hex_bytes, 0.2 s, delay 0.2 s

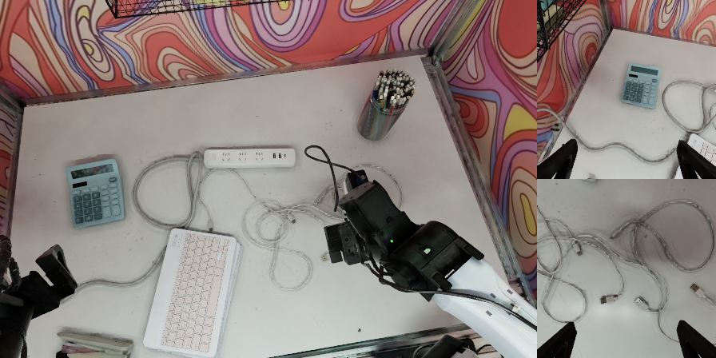R 162 649 136, -7 94 35, 97 0 22, 92. L -375 540 62, -34 63 70, 91 2 42, 91. Camera 792, 0 94 35, 100 0 0

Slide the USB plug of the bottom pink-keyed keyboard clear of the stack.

done
